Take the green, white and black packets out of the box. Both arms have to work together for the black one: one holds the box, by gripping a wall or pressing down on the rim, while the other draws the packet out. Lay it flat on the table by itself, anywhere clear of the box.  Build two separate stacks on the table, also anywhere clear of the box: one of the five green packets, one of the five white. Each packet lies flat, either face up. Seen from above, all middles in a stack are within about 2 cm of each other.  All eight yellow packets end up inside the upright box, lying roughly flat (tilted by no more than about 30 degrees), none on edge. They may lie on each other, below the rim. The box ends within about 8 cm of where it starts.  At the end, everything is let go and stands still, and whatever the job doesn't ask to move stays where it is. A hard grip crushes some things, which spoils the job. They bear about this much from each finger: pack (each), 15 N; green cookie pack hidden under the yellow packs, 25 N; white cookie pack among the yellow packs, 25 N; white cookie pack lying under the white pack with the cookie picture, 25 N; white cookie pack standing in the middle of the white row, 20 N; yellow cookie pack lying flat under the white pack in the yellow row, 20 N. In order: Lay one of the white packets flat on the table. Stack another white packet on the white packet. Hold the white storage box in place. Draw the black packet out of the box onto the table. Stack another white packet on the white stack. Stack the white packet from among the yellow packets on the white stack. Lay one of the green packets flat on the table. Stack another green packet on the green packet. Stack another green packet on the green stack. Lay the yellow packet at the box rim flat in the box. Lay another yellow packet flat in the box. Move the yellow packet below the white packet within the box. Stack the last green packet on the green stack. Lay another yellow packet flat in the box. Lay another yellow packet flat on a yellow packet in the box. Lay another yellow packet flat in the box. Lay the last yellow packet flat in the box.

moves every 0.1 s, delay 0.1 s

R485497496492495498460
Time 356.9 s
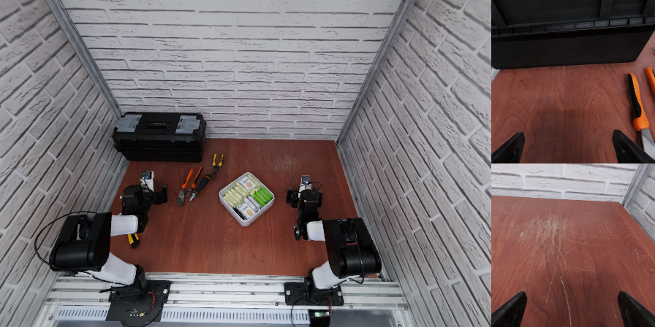C552 R563706377516541590599489488080 L400707381497543590600509499090

R470494493485490497460
R451488489475483494460
R440487486469478493468
R436500477460476490476
R437516467454476488492
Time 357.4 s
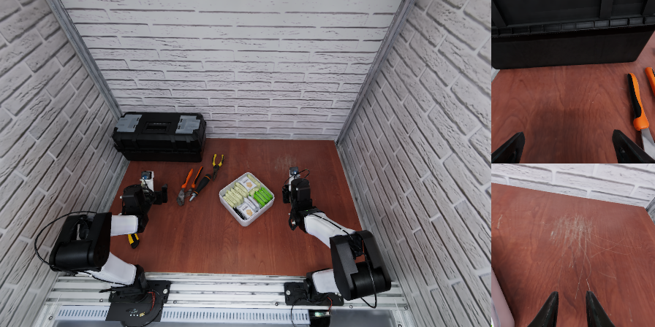C552 R545696378500556583598484510018 L400707381497543590600509499090

R439526460451475487500
R442530457450475486500
R444530456451475486500
R444526456452475487500
R451523457457477488500
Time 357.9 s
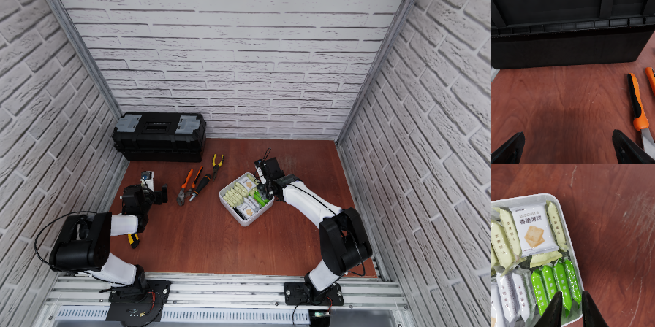C552 R514701372489592539584488553018 L400707381497543590600509499090

R459520458461480489500
R480515462471487492500
R495508469480493494500
R506503475487497496500
R505500483492498498500
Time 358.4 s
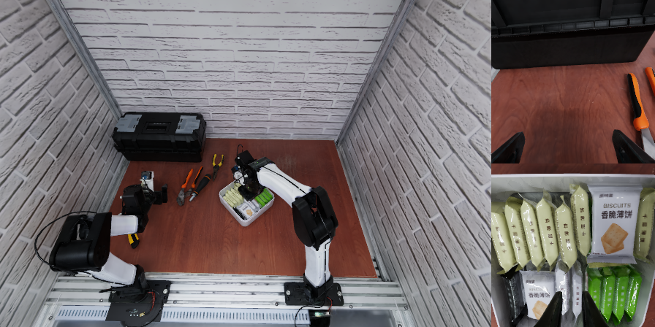C552 R505705365492599514576497565018 L400707381497543590600509499090

R503499489494499499500
R501498492496499499500
R501498493496499499500
R500499496
R501501498
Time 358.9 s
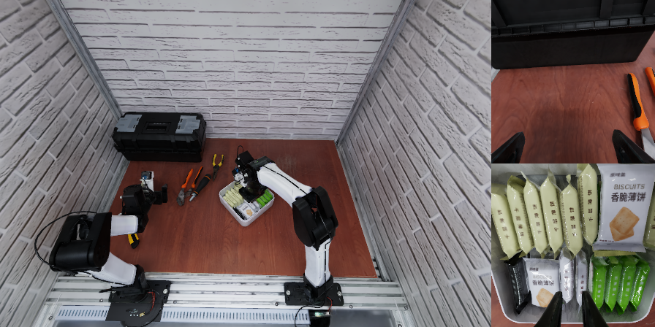C552 R505704363493599510575499566018 L400707381497543590600509499090

R501503499
R500503500
hold
hold
hold
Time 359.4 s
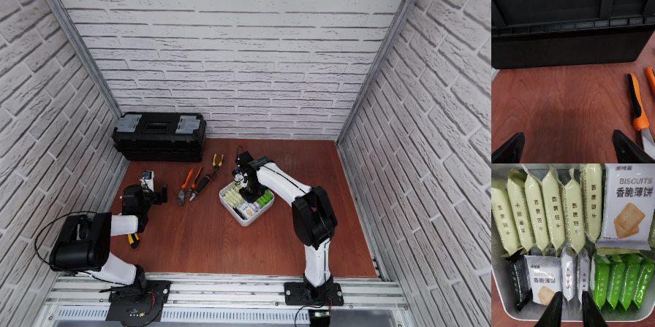C552 R506705363493599508575500566018 L400707381497543590600509499090

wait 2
R498510498
R497521494501501501500
R498521494
R498515494
R496503500502501501500
R496500501502502501500
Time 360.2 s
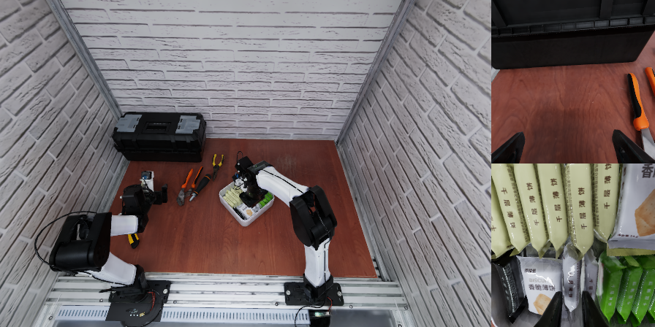C552 R506710361493599508575500567018 L400707381497543590600509499090

R498501499
R499501498
R501501498
hold
R501498500
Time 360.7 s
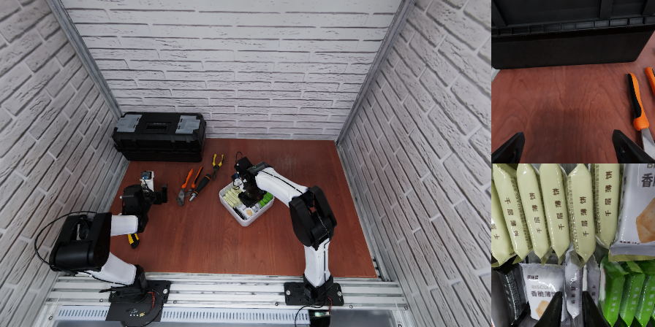C552 R505711361493599508576500565018 L400707381497543590600509499090

R501498500
R501498500
R501498500
R500497500
R500497500
R500497500
R500497501
R500498501
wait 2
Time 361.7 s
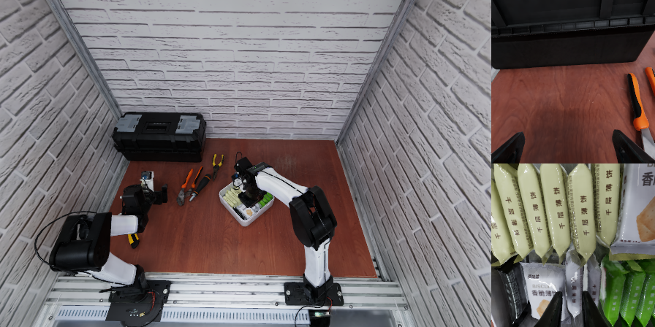C552 R505711361493599509576500565018 L400707381497543590600509499090

hold
R501502500
R502505500501499501500
R502507499
R502509500
R501510502
R501509502
R501510502
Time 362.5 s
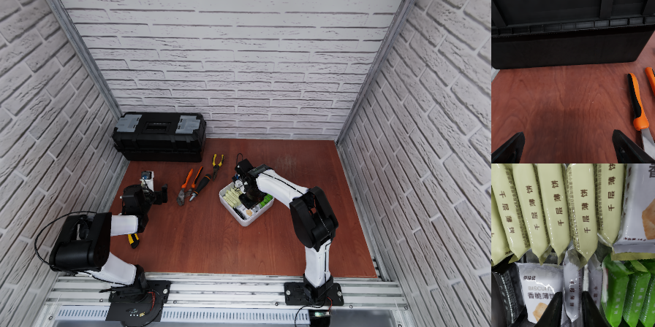C552 R505713360492599510576499565018 L400707381497543590600509499090

R500512501
R501511501
R501513501
R501515501
R501515500
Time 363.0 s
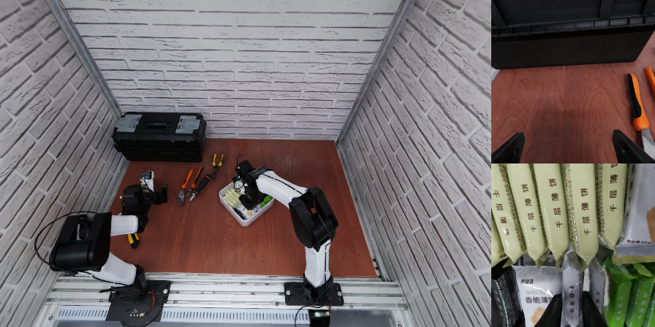C552 R505714361492599511576499565018 L400707381497543590600509499090

R500500500500500500500
hold
hold
R499502501
R499502501
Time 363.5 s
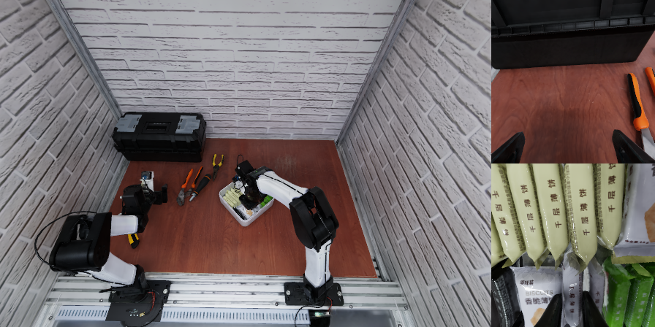C552 R505714361492599511576499565018 L400707381497543590600509499090

R499502501500500500495
R499502501500500500495
R499502501500500500495
R499502501
hold
hold
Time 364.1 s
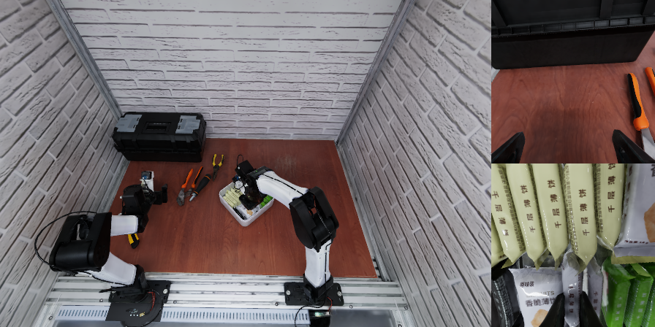C552 R505714361492599511576498565012 L400707381497543590600509499090

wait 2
R501490501
R502478502
R503450501
R506427497
R523435474491503510500
R540451451482506520500
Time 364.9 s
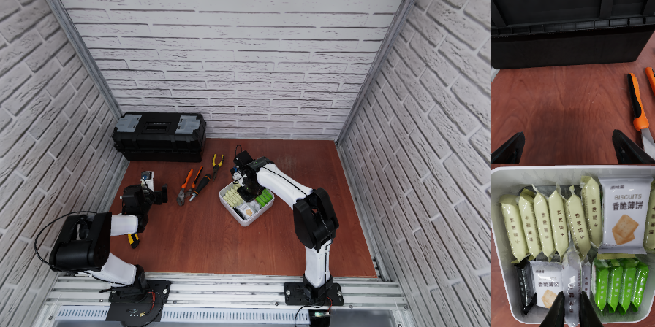C552 R503697364488598515576500565012 L400707381497543590600509499090

R557479429473509528500
R555495424470509533500
R545506423470508538500
R537508425471506542500
R527517435477505540500
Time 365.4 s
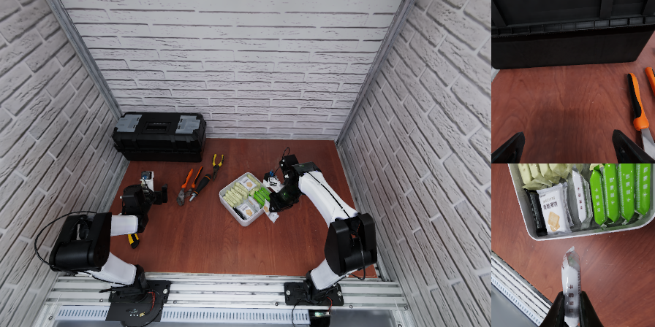C552 R530696340454588489579546541012 L400707381497543590600509499090

R519525444482503537500
R504534462490500527500
R495539479496497518500
R491528493501497512500
R493516500504498508500
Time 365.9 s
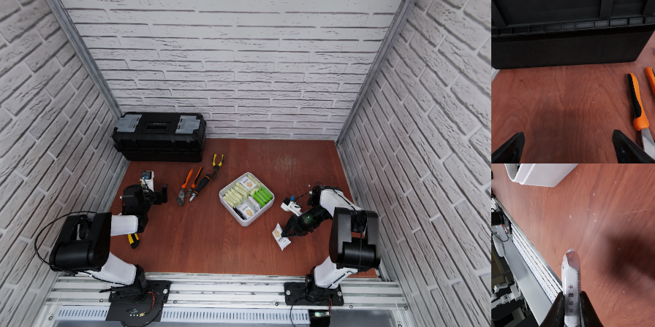C552 R537711325432570477565572526012 L400707381497543590600509499090

R494508501504500506500
R495507498502500506500
R495509495499501505500
R495510494498501505500
R495506494498501505500
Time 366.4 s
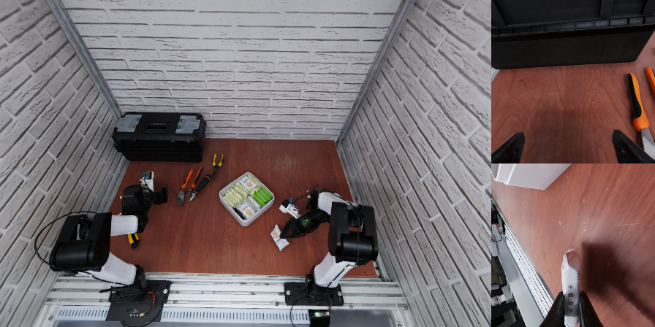C552 R536716327431570480564571531012 L400707381497543590600509499090

R495502494498501505500
R495499494498501505500
R495498493497501505500
R495498493497501504500
R495497492497501504500
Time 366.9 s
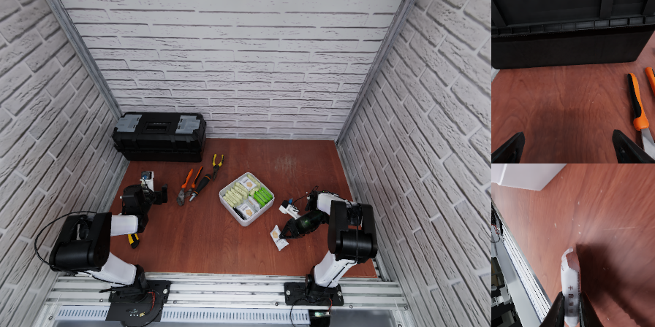C552 R536717327431569481563571531012 L400707381497543590600509499090

R496497493497500504500
R497497495498500503500
R498497497
R499498496
R499498497
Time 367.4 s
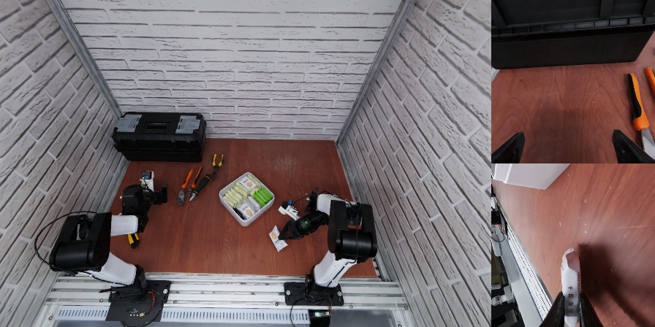C552 R535716326428567480560574530012 L400707381497543590600509499090

R500499497
hold
hold
hold
R506493502500500500540
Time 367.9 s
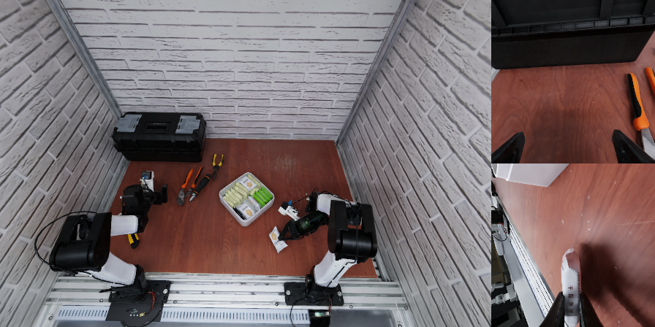C552 R535716325428566479560574529012 L400707381497543590600509499090

R512485504500500500540
R516476506500500499522
R517470507
R505460507503497494500
R494451508505495490500
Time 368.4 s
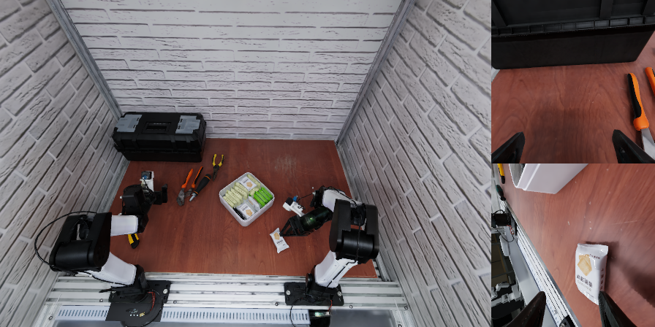C552 R539709328427565480560575528051 L400707381497543590600509499090

R472460520512492480500
R455475531516491471500
R445494540519493465500
R446504554524497463500
R448509566529500462500
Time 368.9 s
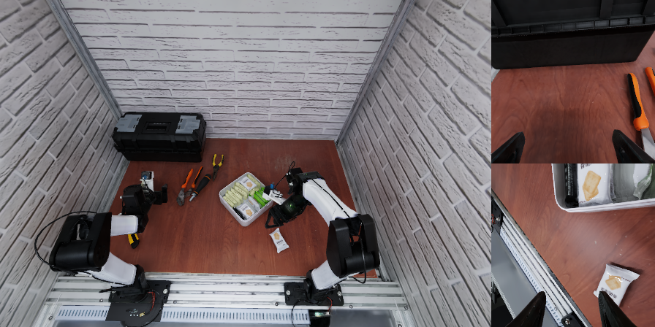C552 R519697334454586480567549556051 L400707381497543590600509499090

R449512572531501462500
R461518564529502469500
R474521554526504476500
R491524539520506485500
R498524533516506492500
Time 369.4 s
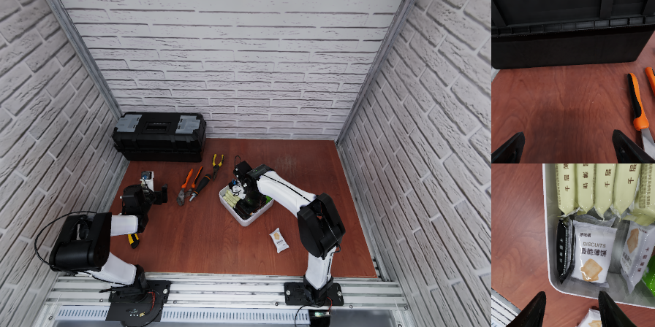C552 R502707348490599497572509569051 L400707381497543590600509499090

R498513528513506498500
R497507522511504500500
R495501520510504500500
R495499518509503500500
R496499517508503500500
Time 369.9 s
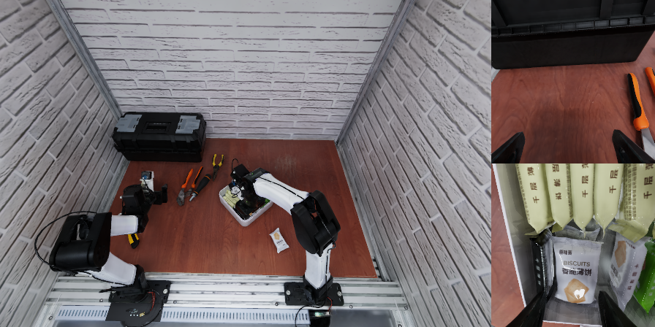C552 R503711351493600503574503567051 L400707381497543590600509499090

R496499516508503501500
R496499514506503501500
R497499510505502501500
R498499505
R499499502
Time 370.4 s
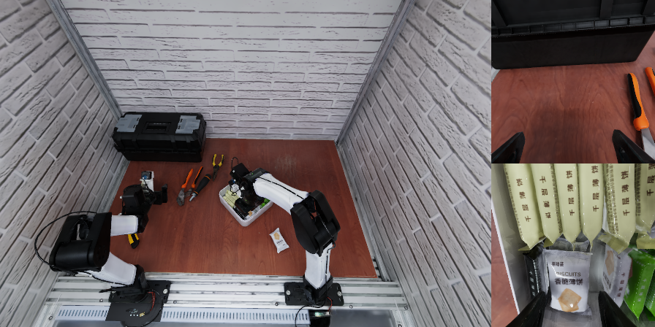C552 R502711355492599509576500566051 L400707381497543590600509499090

hold
hold
R500500498
R500500498
R500500498
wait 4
R501499498
R501499496
R500499496
R500497498
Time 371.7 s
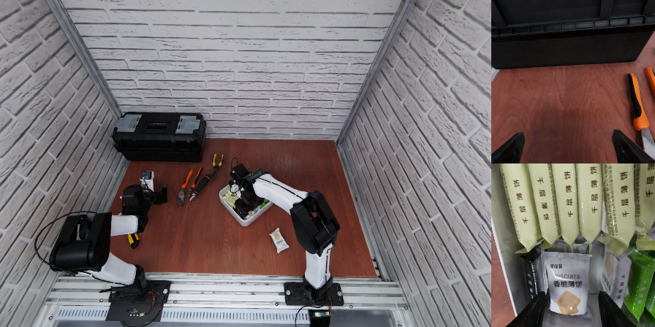C552 R502712354493599509575499566051 L400707381497543590600509499090

R499495500
R500495501
R500495501
R500495501
R500495501
R500495501
R500496501
R500498501
hold
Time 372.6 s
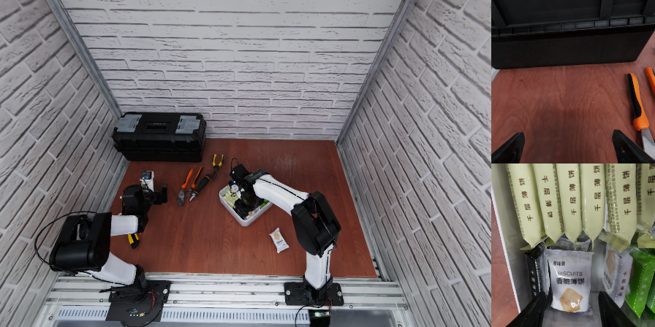C552 R502711354492599510575499566051 L400707381497543590600509499090

hold
R500503501
R501506501499500499500
R501509501
R501509501
R501512501
R500513501
R500513502
R500514502
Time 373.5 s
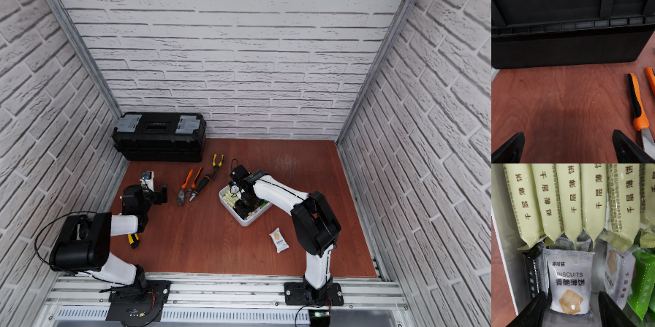C552 R502712353492599510575499566051 L400707381497543590600509499090

R500516502
R500515502
R500516502
R500518502
R500518501
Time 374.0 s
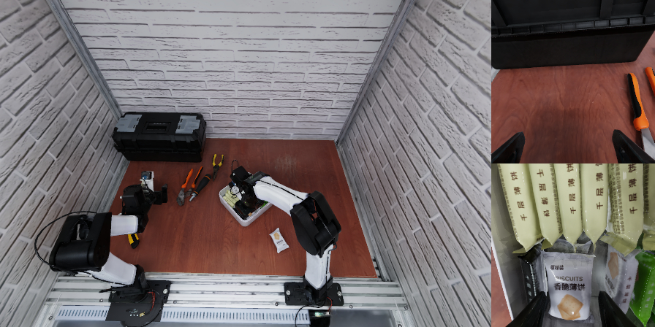C552 R502713354492599511575499566051 L400707381497543590600509499090

R500517500
R500514500
R501513500
R501513500
R501513500
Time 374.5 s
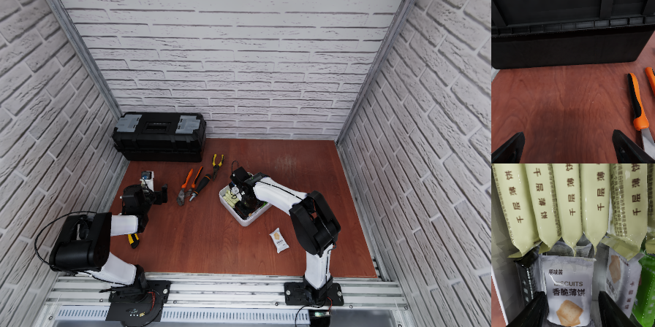C552 R502715354492599511575499566051 L400707381497543590600509499090

R501511499
R500508499
R500504499
hold
hold
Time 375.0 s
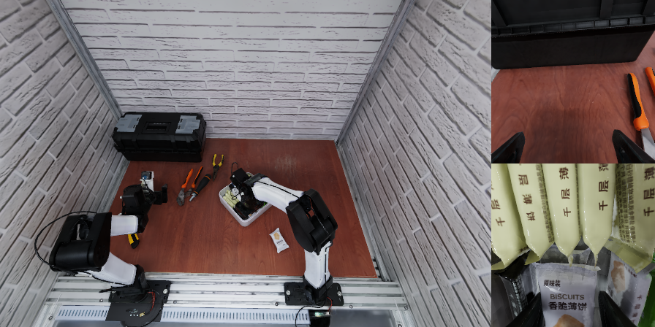C552 R502718354494599510576499565051 L400707381497543590600509499090

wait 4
R499499499499500500495
R499499499500500500495
R500499499500500500495
R501499501500500499495
R501499501500500499495
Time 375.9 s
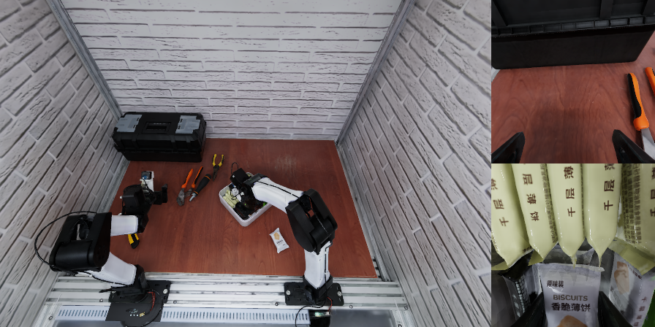C552 R502718354492599509576500565044 L400707381497543590600509499090

hold
hold
hold
hold
R501487501
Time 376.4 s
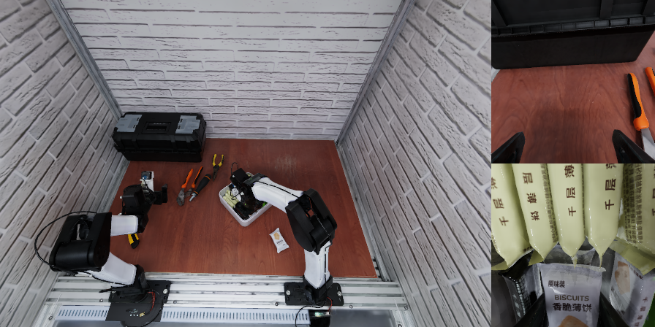C552 R502718354493599508576500565042 L400707381497543590600509499090

R501476501
R501446500
R503419498
R523424476502505501500
R545440453502509501500
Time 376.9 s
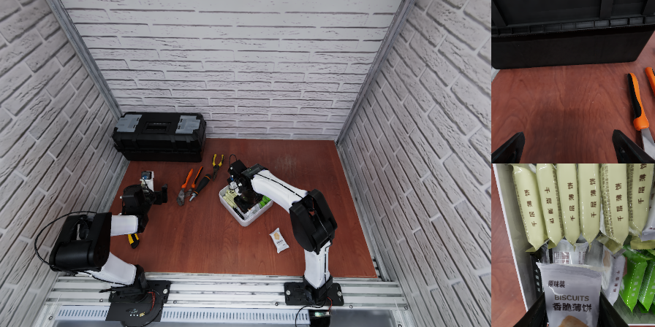C552 R501701356492599510576500565042 L400707381497543590600509499090

R565471431499513499500
R568492430498515498500
R564506436499517499500
R561512440501517500500
R549522452502515501500
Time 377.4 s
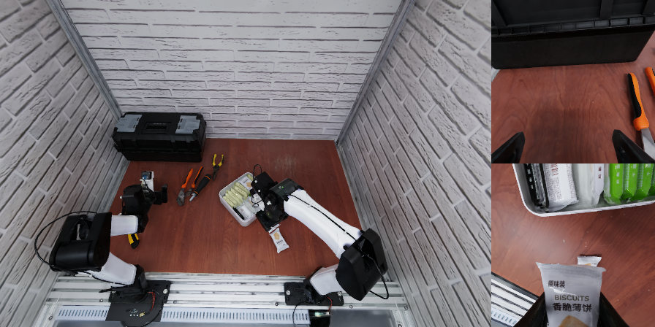C552 R526695327495600508584500554042 L400707381497543590600509499090

R538531464502512501500
R520530482502509500500
R507524497503506501500
R498515507505504503500
R496512510506503503500
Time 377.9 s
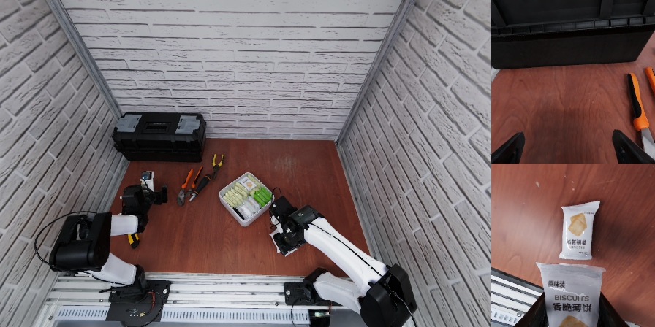C552 R537705316498600507589499546042 L400707381497543590600509499090

R497513507505502503500
R498513506504502502500
R498510506504502502500
R498505506504502502500
R498502506504502502500
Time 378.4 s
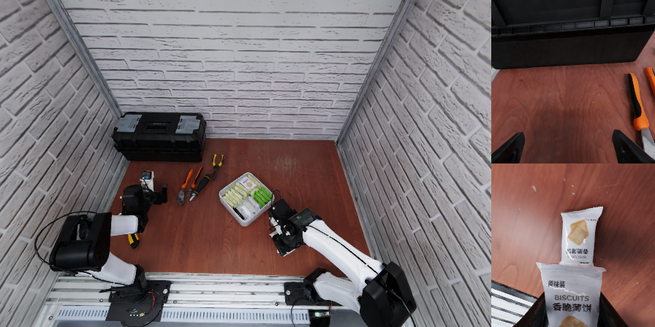C552 R536709316497600508589499546042 L400707381497543590600509499090

R499502505504502502500
R499502504503502502500
R499502504503502502500
R500501503503502501500
R499499503503502501500
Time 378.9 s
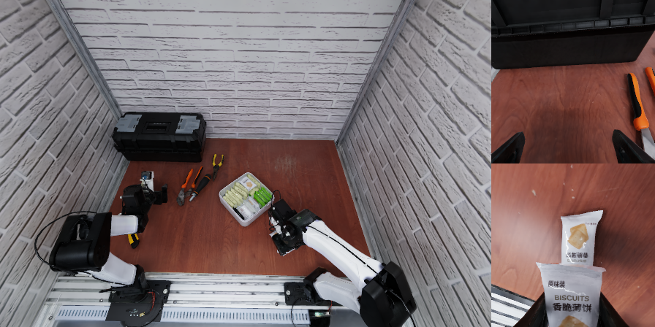C552 R536710317496599509589499545042 L400707381497543590600509499090

R500499502
hold
hold
hold
hold
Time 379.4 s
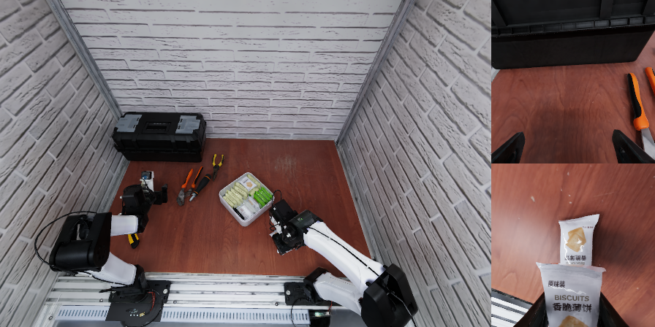C552 R536709318496599512590499544042 L400707381497543590600509499090

R498502507
R496503514
R494504521
R491503526
R491501523502498502500
R492501517503497503500
R494504510502497502500
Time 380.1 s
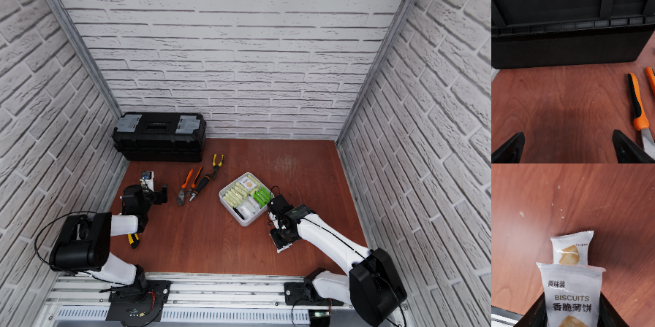C552 R535713324497599511591498542042 L400707381497544590600509499090

R495508506501497502500
R497513503
R498516500
R498511501
R497505502
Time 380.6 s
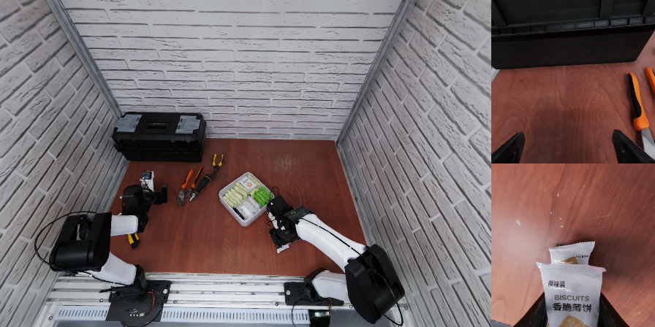C552 R535716324497599511590498543042 L400707381497544590600509499090

R497502503
R498501501
R498502500
R499502499
hold
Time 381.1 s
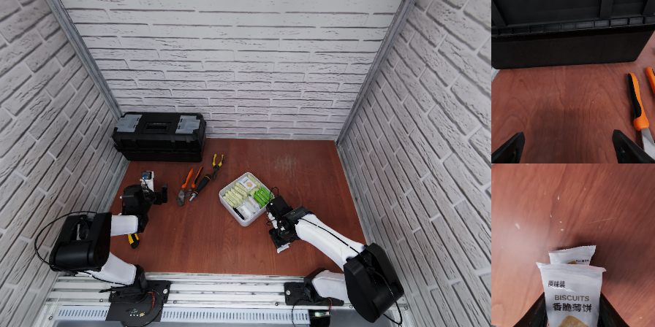C552 R534717325496599512590498543042 L400707381497544590600509499090

hold
hold
hold
hold
hold
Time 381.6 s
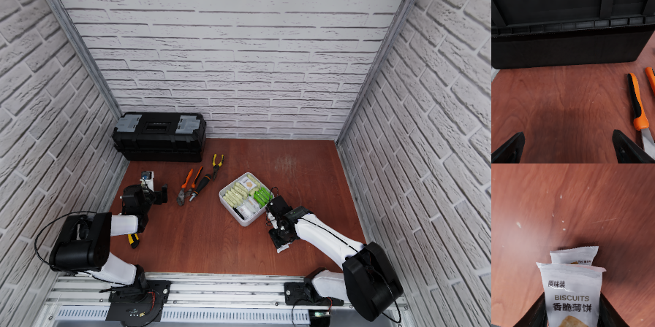C552 R534717325495599511590499544042 L400707381497544590600509499090

hold
R500492500500501500510 L518496503496504500460
R500485500500501500510 L536491506492509500460
R500471501500501500506 L557483510487515500460
R499460502 L569476513484518500474
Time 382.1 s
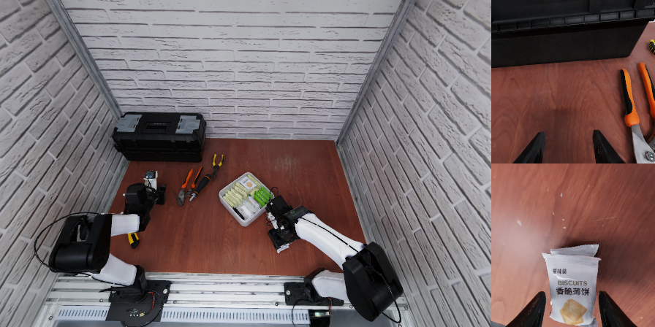C552 R534715325496599510590499544051 L409705383504548588599509491042

R485451512500497501500 L574482510479518501483
R473449518498494502500 L575493504475518502500
R455464530495490503500 L573504500472518502500
R443481536493486504500 L572514498470518503500
R436498539492484504500 L572518496469519504500
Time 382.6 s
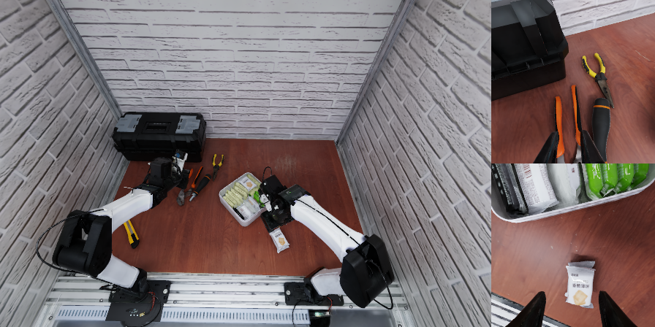C552 R521699338490599510586503550051 L440694391525563573593507463025

R433503541493484506500 L575515495470520503500
R442508534495486506500 L576514495471521503500
R452513526496488506500 L576515494471521502500
R472510511497492504500 L575520492471522503500
R484503504499494503500 L574524489471523503500
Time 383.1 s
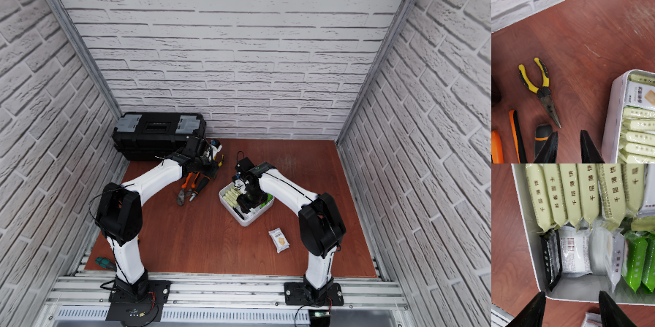C552 R501705353485599500578512562051 L473694398539580546580495440025

R491496500500496502500 L565527486472521504500
R492494500501497502500 L556530482474520504500
R493494500 L531526477478514504500
R494495499 L510521473483509504500
R495496499 L495516471485505505500
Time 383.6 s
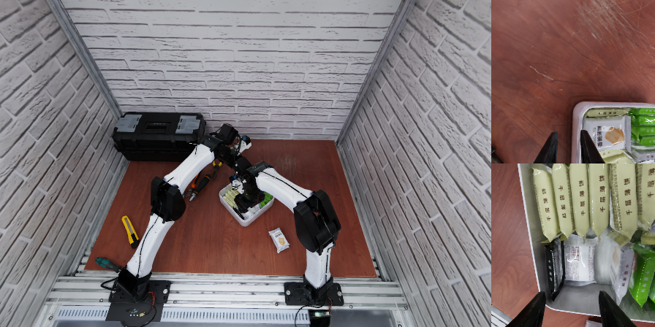C552 R500705353483599500576513564051 L495701401544587521567484427025

R497497499 L495507479490503503500
L498504487494502501500
L500505490495502500500
L500505493496502500500
L500504494497501500500
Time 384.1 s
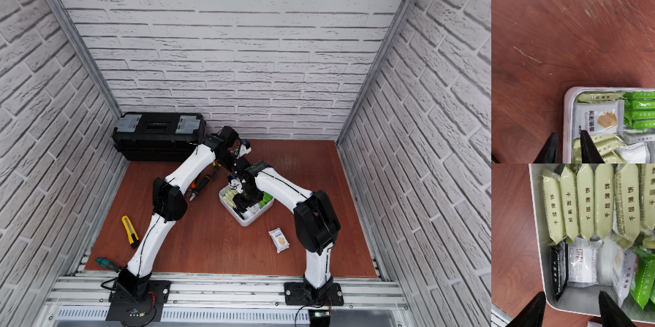C552 R499704353483598500575513565051 L494702396543589514566480427025

L500504497
L501503500
L500503500
L500502501
L500502501
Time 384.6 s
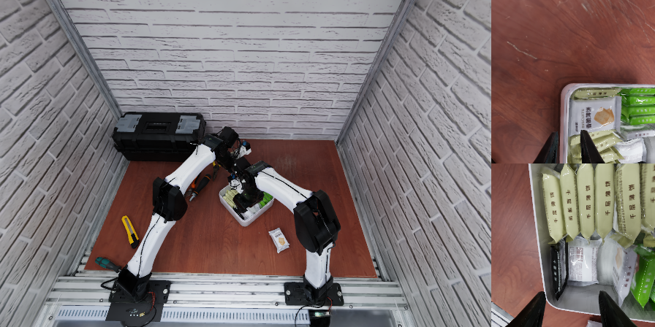C552 R499704353483599500575513565051 L494703395543590512565479427025

hold
hold
hold
R497505500497501504474 L504511502501501500500
R495510499493501508474 L506521502501502500500
R493514498490501512486 L506527501
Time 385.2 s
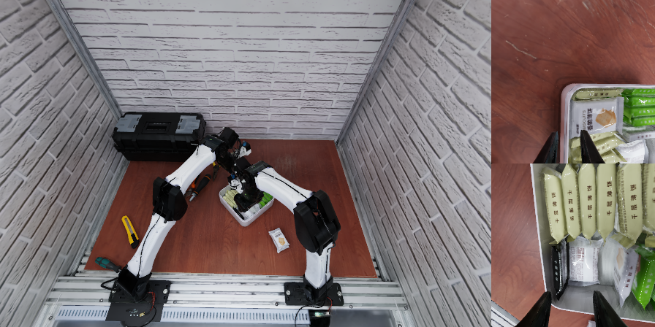C552 R498704352479598497574518564026 L494708395542590510565478428025

R493519499488501514500 L506524502
R496517499491500510500 L507510503503502498500
R497513498494500507500 L507496505504502498500
R498508498497499504500 L507488505505501497500
R500506498498500502500 L506488503504501498500
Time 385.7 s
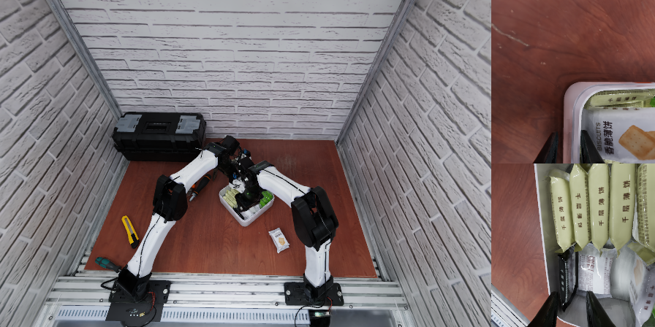C552 R496707352470595489573530562026 L494715395541591509565478427025

R501506498 L506489502503501498500
R502507499 L505489500503501498500
R502506499 L504489500
R502505500 L504490500
R501503501 L502490500
